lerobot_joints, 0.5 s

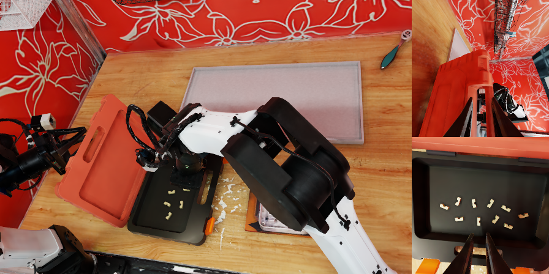R joints 58 120 89 -43 -11 -33, 224 93 49, -1 33 -95, 100 2 -1, 22. L joints 44 70 36 -44 82 -3, 250 310 195, 70 -70 -13, -1 -19 98, 32. Camera -92 -191 705, 53 32 -79, 19 -95 -26
{"right_j1.pos": 57.7, "right_j2.pos": 119.9, "right_j3.pos": 88.5, "right_j4.pos": -43.1, "right_j5.pos": -10.8, "right_j6.pos": -33.2, "right_grip.pos": 23, "left_j1.pos": 43.9, "left_j2.pos": 69.7, "left_j3.pos": 35.9, "left_j4.pos": -44.2, "left_j5.pos": 82.1, "left_j6.pos": -3.5, "left_grip.pos": 34}

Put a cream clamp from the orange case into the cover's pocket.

{"right_j1.pos": 57.9, "right_j2.pos": 119.8, "right_j3.pos": 88.0, "right_j4.pos": -42.6, "right_j5.pos": -11.3, "right_j6.pos": -33.1, "right_grip.pos": 24, "left_j1.pos": 43.9, "left_j2.pos": 69.7, "left_j3.pos": 35.9, "left_j4.pos": -44.2, "left_j5.pos": 82.1, "left_j6.pos": -3.5, "left_grip.pos": 35}
